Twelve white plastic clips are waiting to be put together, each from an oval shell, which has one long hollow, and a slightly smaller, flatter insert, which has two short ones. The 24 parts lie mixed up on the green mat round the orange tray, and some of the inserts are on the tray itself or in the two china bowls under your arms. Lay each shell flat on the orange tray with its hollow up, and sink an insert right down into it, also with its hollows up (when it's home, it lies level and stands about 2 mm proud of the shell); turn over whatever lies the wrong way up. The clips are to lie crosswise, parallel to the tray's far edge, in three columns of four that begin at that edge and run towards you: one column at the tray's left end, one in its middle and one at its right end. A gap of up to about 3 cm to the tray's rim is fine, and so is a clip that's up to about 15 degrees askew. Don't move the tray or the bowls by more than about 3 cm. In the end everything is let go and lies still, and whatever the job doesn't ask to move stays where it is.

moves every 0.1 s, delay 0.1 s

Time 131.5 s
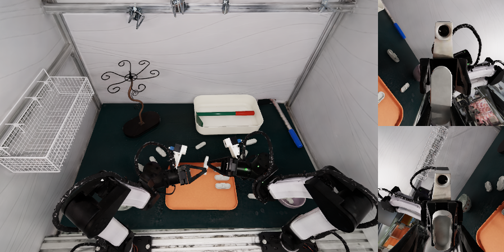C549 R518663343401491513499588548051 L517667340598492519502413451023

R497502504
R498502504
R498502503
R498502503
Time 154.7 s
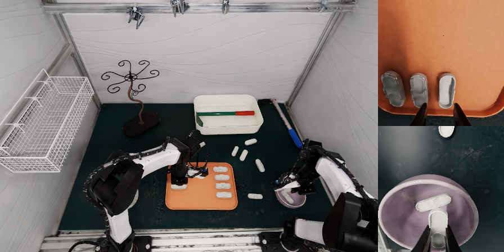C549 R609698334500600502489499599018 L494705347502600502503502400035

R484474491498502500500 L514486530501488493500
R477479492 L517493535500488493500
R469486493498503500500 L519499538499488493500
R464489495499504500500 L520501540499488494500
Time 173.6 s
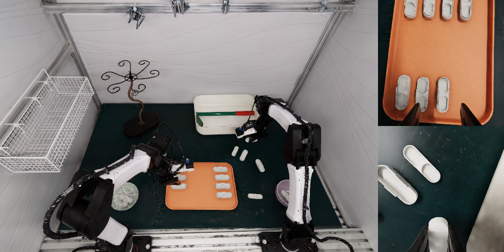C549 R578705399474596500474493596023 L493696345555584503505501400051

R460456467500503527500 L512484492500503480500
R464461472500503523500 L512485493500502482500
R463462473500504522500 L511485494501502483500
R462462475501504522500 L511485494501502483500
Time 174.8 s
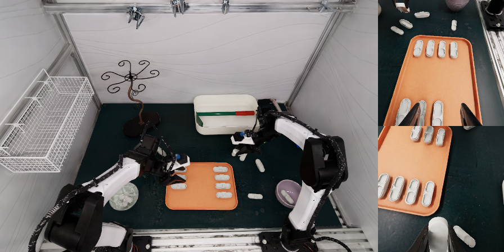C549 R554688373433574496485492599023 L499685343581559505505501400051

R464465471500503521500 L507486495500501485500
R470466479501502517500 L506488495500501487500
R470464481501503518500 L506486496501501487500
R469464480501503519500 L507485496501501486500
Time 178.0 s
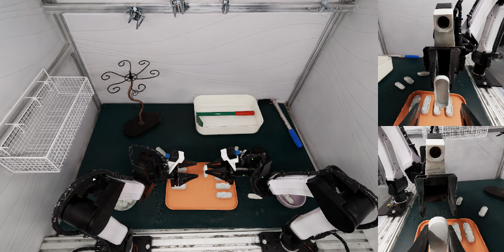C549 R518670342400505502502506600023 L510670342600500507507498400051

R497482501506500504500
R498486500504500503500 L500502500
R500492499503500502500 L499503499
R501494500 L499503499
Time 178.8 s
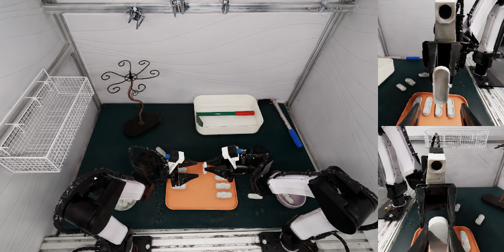C549 R517666342400501502502500600023 L510670342600500507507500400051

hold
L501501500
L503500500
L506500500
L508499501
L510499502
L510498504
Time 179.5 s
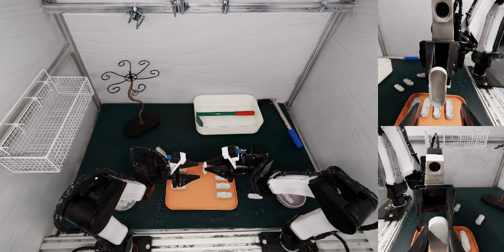C549 R517666342400501502502500600023 L512671341600500506506499400051

L511497506
L511496507
L508495507
L508496507
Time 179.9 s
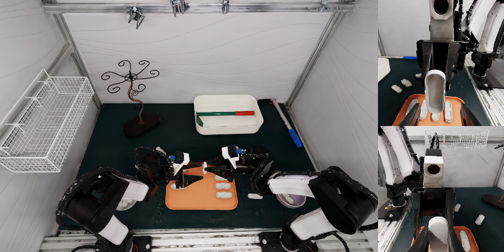C549 R517666342400501502502500600023 L515671340600500506506499400051

L509496507
L508496506
L507495506
L506495506
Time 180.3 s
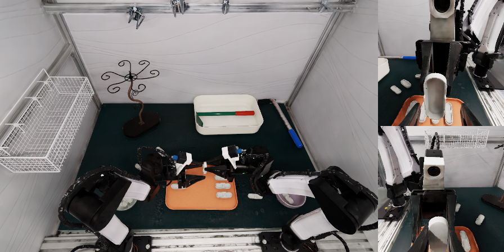C549 R517666342400501502502500600023 L516672341600501507507499400051

L506495506
L505495506
L503495506
L502495505
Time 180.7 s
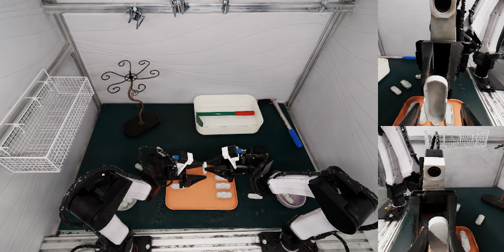C549 R517666342400501502502500600023 L517672341600501507507499400051

L502495505
L502495505
L502496504
L501498503
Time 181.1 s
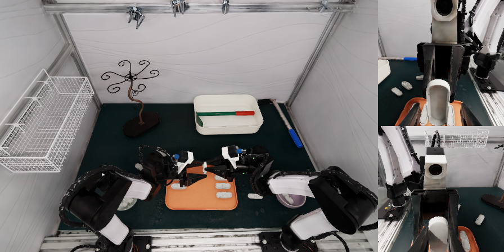C549 R517666342400501502502500600023 L518670342600500507507500400051

hold
hold
L500500500500499500466
L500500500501499500466
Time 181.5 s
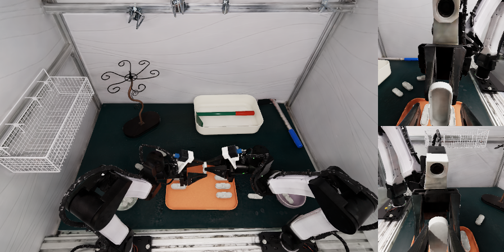C549 R517666342400501502502500600023 L518670342600500507507499400037

L500500500501499500481
L500500500501500500495
L500500499501500500495
L500500499500500500495
L500500500500500500505
hold
R500500500499500500516
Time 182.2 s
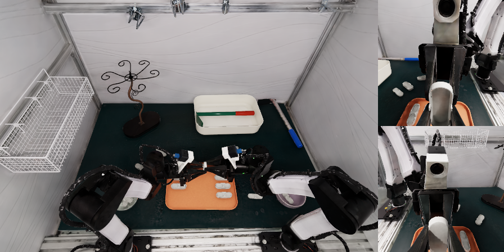C549 R517666342400501502502500600023 L518670342600500508508500400023

R500500500499500500516
R500500500499500500511
hold
hold
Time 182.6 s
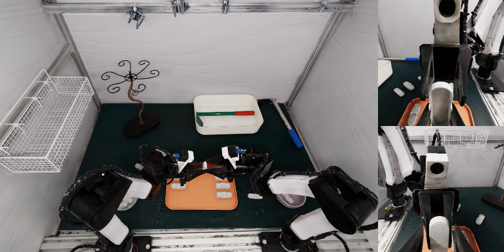C549 R517666342400501502502501600037 L518670343600500508508500400023

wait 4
R502500500 L498500498
R504500500 L496500499
R509500499 L490500499
R514500499 L485500498
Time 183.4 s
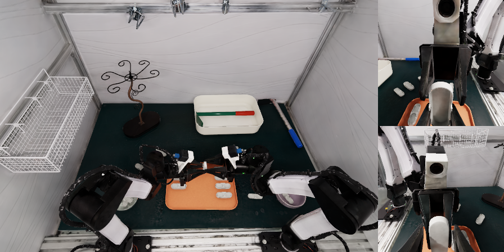C549 R518666342400501502502502600037 L518670343600500508508500400023

R519501498 L479500496
R521501497 L476498495
R521502496499500498500 L477497493501501502500
R519502495497501496500 L479498493501502504500
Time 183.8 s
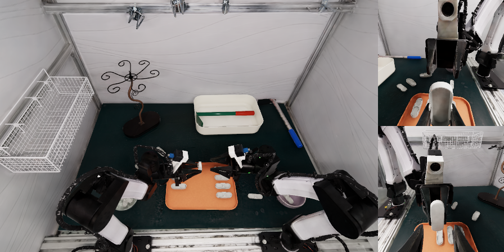C549 R524665343400501505505501600037 L511671343600501510510499400023

R515503495494503493500 L483500492500502508500
R513507497492505490500 L487505492499503511500
R512514501488508486500 L491509494498503516500
R513518507485511483500 L493511496498502519500
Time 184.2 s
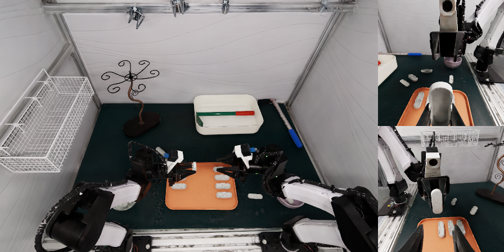C549 R529664341401507508508506599037 L508669342599509509509502400023

R517520513484514481500 L492516495497502522500
R521523515483515480500 L490522493496501524500
R527529516482515479500 L488526491495501525500
R532531515482515478500 L487527490496501525500
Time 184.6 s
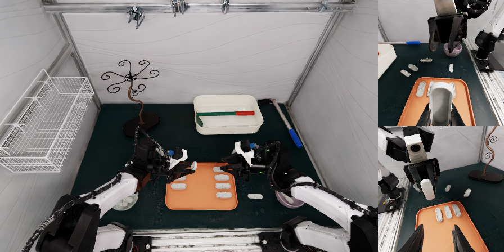C549 R534667345405525520525518595037 L506671342596528508507502400023

R536531516483514479500 L486526489497501525500
R538530514484513479500 L486524488498501525500
R539530514484512479500 L485524488498501524500
R538532513483512479500 L484523490498501524500
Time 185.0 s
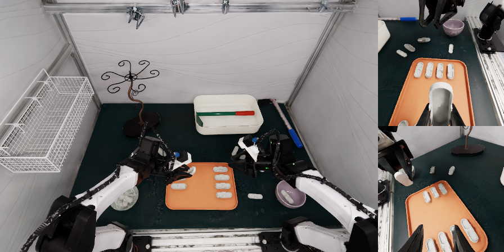C549 R546674352416546529544526586037 L504678340587550506506502400023

R539531513483512480500 L484523491498501524500
R539530512484511480500 L484522492498501524500
R540528513484511480500 L484523492498501524500
R539527513484511480500 L483522492498501524500
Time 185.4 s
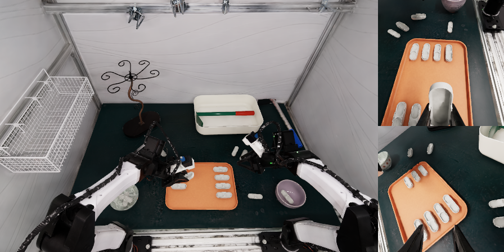C549 R557682357431566531561530573037 L500684338573568505505502400023

R540526513484511480500 L484521493498501524500
R541526513485511481500 L484520494499501524500
R541525513485512481500 L483519494499500524500
R541525513484512481500 L482519494499500524500
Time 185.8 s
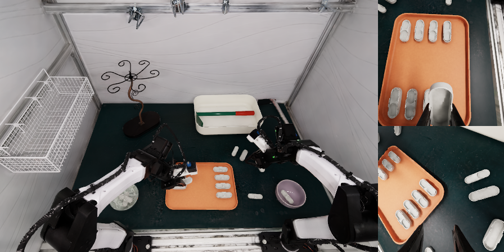C549 R569689363449581528576528559037 L498690336556582503502502400023

R539524513484512480500 L482518495498500524500
R539523512483512481500 L483517496498499524500
R536521509483513481500 L483515496498499524500
R533518507483514481500 L484512495499499524500
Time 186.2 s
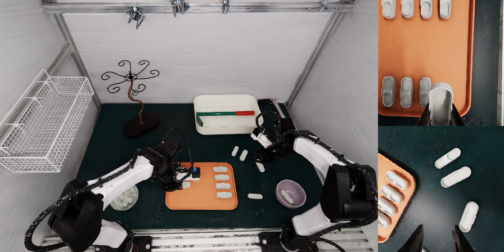C549 R580695368468592521587520546037 L495695335537593501500502400023

R528517504483515481500 L484511496499498524500
R524516501482515481500 L485512497498498524500
R518519498483514482500 L486516497498497522500
R512521495484512484500 L487518498498497520500
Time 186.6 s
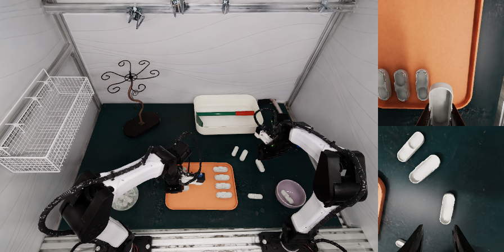C549 R587700372487599511595509530037 L494699335517599501498502400023

R508522493487509487500 L487519497499497516500
R506520493490507490500 L490517498499497512500
R505517495492505493500 L492514499500497509500
R503512497494503495500 L494510499499498506500
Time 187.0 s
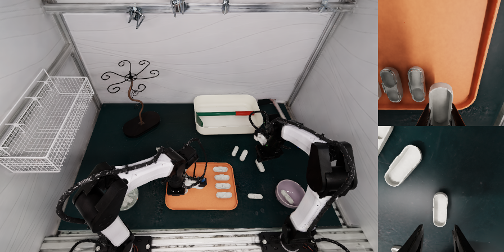C549 R589705371497600503598502522037 L492705334504600501499501400023

R502511497495502497500 L494510499499498504500
R500510498497500498500 L494511498499498503500
R499511498497499498500 L494512497499498503500
R499513498497499498500 L493514495498499503500
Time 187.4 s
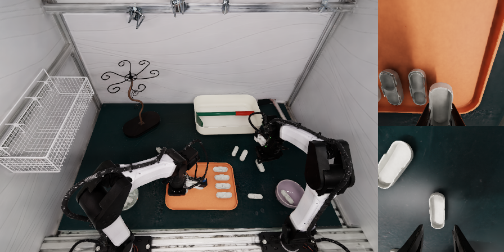C549 R589707371499600502598501520037 L492707335503600502499502400023

R499513496496499499500 L493512495497499503500
R500514495496499499500 L494511495498499503500
R500514494496499499500 L494510495498499503500
R500513493496499499500 L493509495498499503500
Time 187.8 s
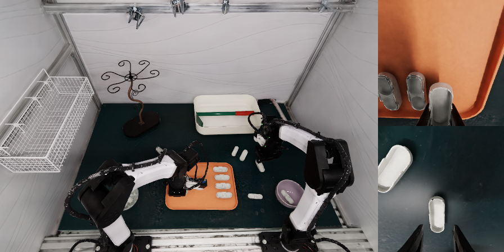C549 R589708371499600503598500520037 L492709335503600502499502400023

R500512493495499499500 L493508494497499503500
R500511494495499499500 L493506494497499503500
R500510494495499499500 L493506494497499503500
R500509494496499499500 L493506494497499503500
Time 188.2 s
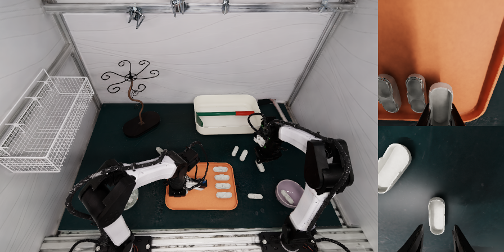C549 R589709371499600502598501520037 L492709336503600502499502400023

R500508494496499499500 L493505494497499503500
R500507495496499499500 L493505494497499503500
R499505495497499499500 L494503495498499502500
R499503497 L496501496
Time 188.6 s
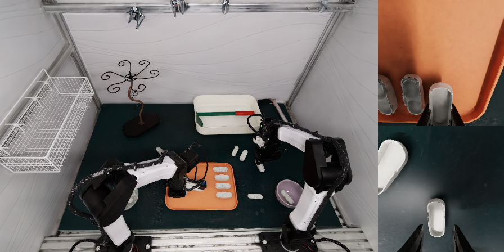C549 R589711371500600500598500520037 L491711335501600501499501400023

R499500498 L497500497
L498499499
hold
hold
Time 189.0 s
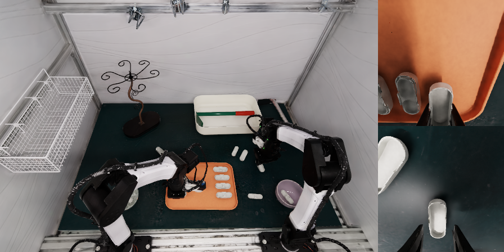C549 R589711370500600500598500520037 L490711334500600500500500400023

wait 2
R500502499 L501501501
R500504499 L501503501
R500506499 L501505500
R499508500 L501507500
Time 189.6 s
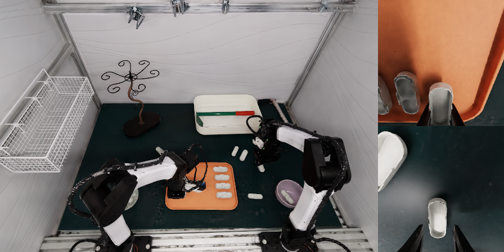C549 R589712369500600498598500520037 L490711333500600499500499400023

R499508503 L501508501
R499509504 L502509503
R499509505 L503509504
R499510505 L503509503
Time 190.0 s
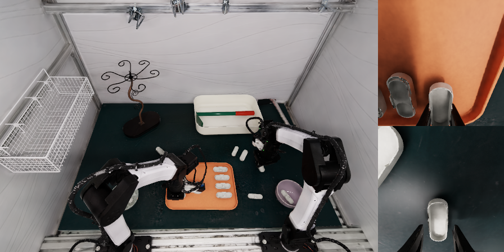C549 R589714369500600498598500520037 L490713333499600499500499400023

R499507505 L503507503
R499505505 L503504503
R499502505 L503503504
R499502505 L503502504
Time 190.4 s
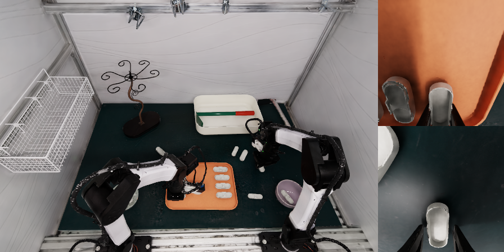C549 R589715369500600498598500520037 L490714333499600499500499400023

R499502504 L503502503
R499502504 L503502503
R499501503 L503502502
R500501502 L502501502
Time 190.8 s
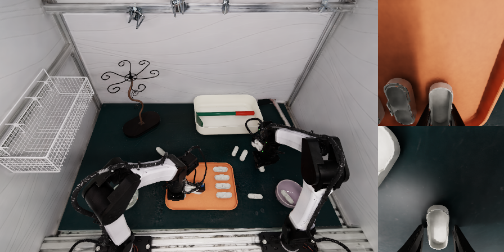C549 R589715369500600499598500521037 L490715333500600499500499400023

hold
hold
hold
hold
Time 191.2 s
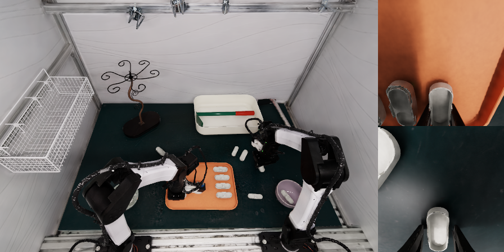C549 R589716370500600499598500521037 L491715334500600500500500400023

R500500500500500500479 L500500500500500500514
R500500500500500500479 L500500500500500500510
R500500500500500500488 L500500500500500500506
R500500500500500500495
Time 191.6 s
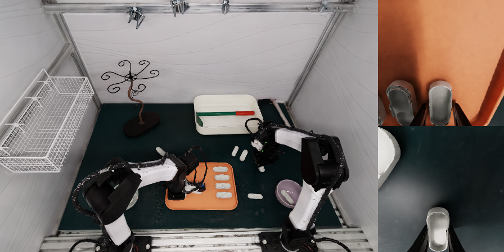C549 R589716370500600499598500521023 L491715334500600500500500400034

R500500500500500500495
R500500500500500500495
R500497500500500500505 L500498500
R500495500 L500495500
R500488500 L500488500
R500482500 L499481500
R499473501500498500500 L500471501501497500500
R497465503502497500500 L502464502501494499500
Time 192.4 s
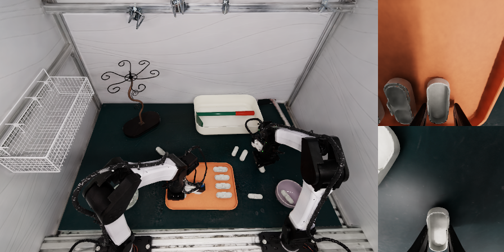C549 R589714369500600497598500521023 L490713333499600498500498400034

R494462502502494500500 L501461502502489498500
R491461500502492500500 L498463500501485499500
R487467499502489500500 L494470497501480499500
R485473498502487500500 L492476497500476500500
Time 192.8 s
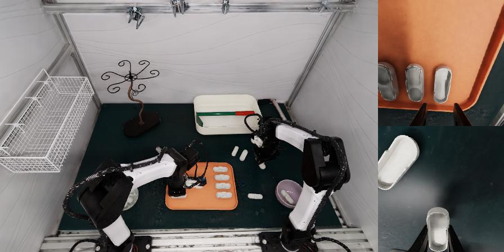C549 R586707370500600498597500525023 L491705334500600500511500401034

R481480497502485500500 L488481498500473500505
R478483498502484501500 L486484500501471499505
R475483500503484501500 L484485500502471499500
R474484501503485501500 L481486499502471498500
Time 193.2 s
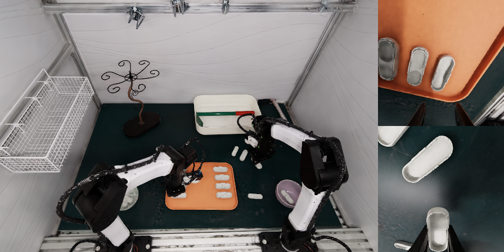C549 R580706368501600496592501539023 L487702334500600500536500407037

R472485501503485501500 L477489496501471499500
R472486501503485501500 L474491495500470500500
R472488501502485501500 L474491495500471500500
R473490500502485501500 L475491495500471500500
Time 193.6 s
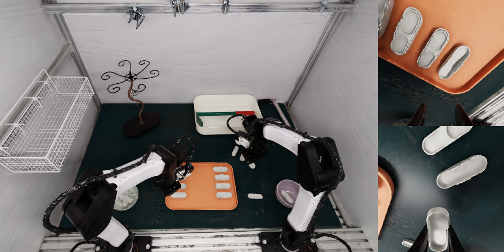C549 R571704368501600498585500552023 L481700334500600500561500421037

R473492500501485501500 L474491495500471500500
R473495499500485500500 L475491495500471500500
R472495500500485500500 L475492494500471500500
R472495499500485500500 L475492494500471500500
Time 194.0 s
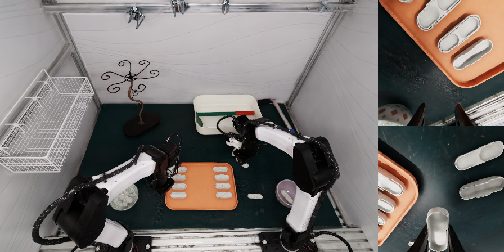C549 R562703367501600499577500564023 L473698334500600500581500441037

R472494499500486500500 L475492493500472500500
R473494499500486500500 L475492494500472500500
R473494499500486500500 L475492493500472499500
R473495499500485500500 L475493493500472499500
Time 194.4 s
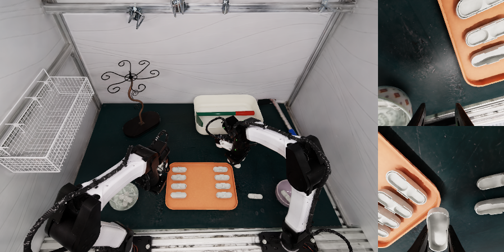C549 R552703367501600499568500574023 L466697333500600500594500466037

R473495499500485500500 L476493493500472500500
R473495499500485500500 L476493493500472500500
R473495498500485500500 L477493493500472500500
R473494498500485500500 L476493492500472500500
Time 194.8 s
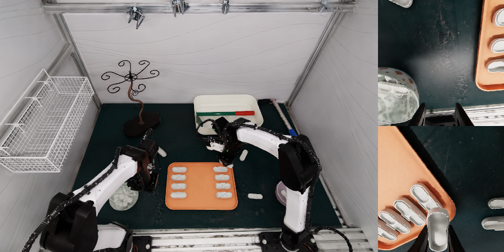C549 R543703366501600500557500582023 L458696333500600501600500494037

R473495498500485500500 L477493492500472499500
R473495498500485500500 L476493492499473499500
R473495498500485500500 L477494492499473499500
R473495498499484499500 L478494491499473500500
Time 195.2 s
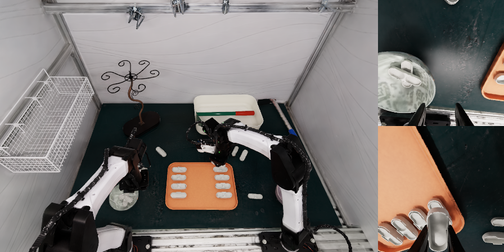C549 R534703366500600500545500589023 L450695332500600501597500523037

R473495498499484499500 L478494491500473500500
R473495497499484499500 L478493491500473500500
R476496496499485499500 L478494492500473500500
R477495495499485499500 L480494492499473500500
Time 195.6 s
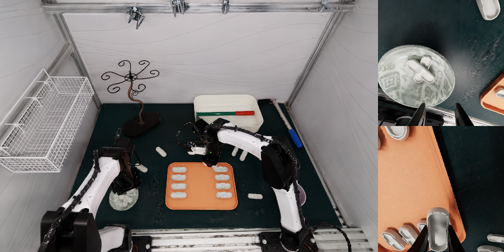C549 R525703365500600500531500595023 L443694331500600501587500549037

R480497496499485499500 L483495493500473500500
R483498497499484499500 L485496493500473500500
R487503497499484499500 L487500495501473500500
R489506497499484499500 L489504495501472500500
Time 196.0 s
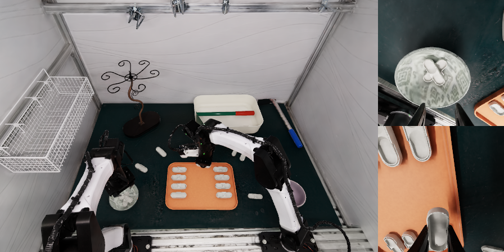C549 R518704365501600500518500598023 L438694331500600500571500570037

R492509498499486500500 L493508495501473500500
R494509500500488500500 L496510498501476500500
R494507502501490501500 L497508500502479500500
R495505501501493501500 L498505502502485500500
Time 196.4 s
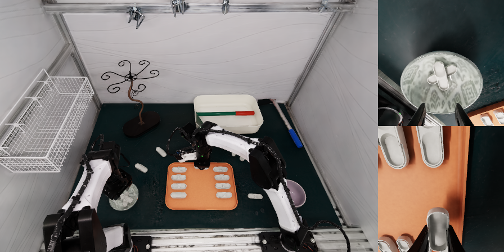C549 R517707365502600500508500600023 L436697329500600498553501585037

R497507500500494501500 L498505501502487500500
R499509498499494500500 L499506500502487500500
R500511498499494500500 L499508499501487500500
R499510498499495500500 L499507500501487500500
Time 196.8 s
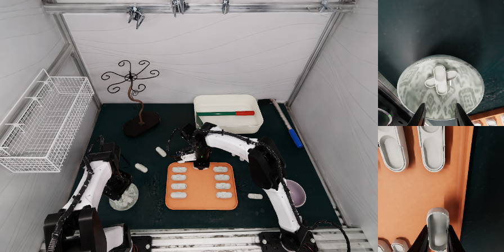C549 R517709365501600501504499600023 L436699329500600499542501591037

R499508499499496500500 L499505501501488500500
R499505499 L499503500501491500500
R499503499 L499502499500494500500
R499503498 L499500499500496500500
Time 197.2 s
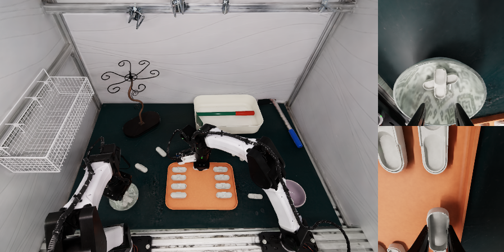C549 R517710365501600501502499600023 L436700330500600500535500594037

R500502498 L500500498
R500502498
R500502498
R500502498
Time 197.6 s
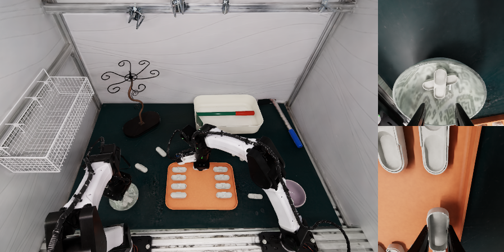C549 R517710365501600501501499600023 L436700330500600500533500594038

R500502498
hold
hold
hold
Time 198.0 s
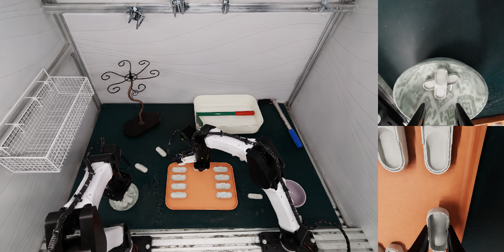C549 R517711365502600500500500600023 L436700329500600500532500595038

hold
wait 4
R499501500 L500502499
R499504500 L500503499
R500506500 L500507500
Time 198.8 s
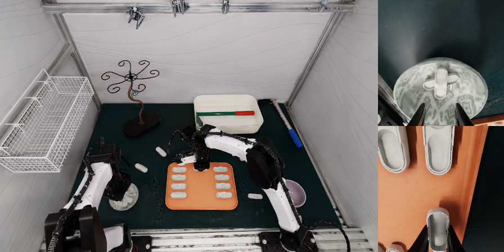C549 R517711364501600500500500600023 L436701329500600500532500595038

R500507500 L500509501500501500500
R500507501 L500511503
R499507502 L500511505
R499507501 L500511506
